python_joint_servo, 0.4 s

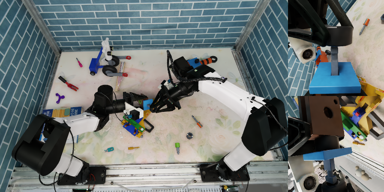R joints 31 96 78 -56 -52 46, 226 -12 187, -27 76 -59, -26 -65 -72, 30. L joints -26 87 31 37 48 69, 274 30 148, 24 -94 -23, -61 3 -79, 48. Camera -100 31 833, 51 0 -86, -2 -100 -1
right.servo_j([0.542, 1.679, 1.354, -0.983, -0.904, 0.803])
right.gripper.move(0.030)
left.servo_j([-0.453, 1.515, 0.534, 0.648, 0.839, 1.202])
left.gripper.move(0.048)

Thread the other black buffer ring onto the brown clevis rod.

right.servo_j([0.538, 1.689, 1.359, -0.939, -0.895, 0.803])
right.gripper.move(0.015)
left.gripper.move(0.034)
